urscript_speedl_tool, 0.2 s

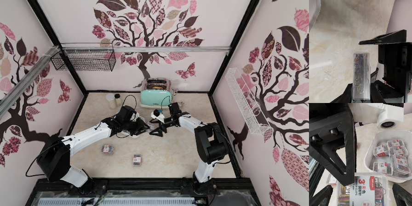R -20 736 417, -92 37 -10, -1 24 97, 93. L -49 720 398, 73 66 19, 63 -76 19, 24. Camera 890, 0 77 64, 100 0 0

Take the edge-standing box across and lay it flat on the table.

speedl(in_tool([-0.001, -0.001, 0.001, 0.00, 0.00, 0.00]), a=5) # right
rq_move(0) # right
speedl(in_tool([0.000, 0.000, 0.000, 0.00, 0.00, 0.00]), a=5) # left
rq_move(235) # left
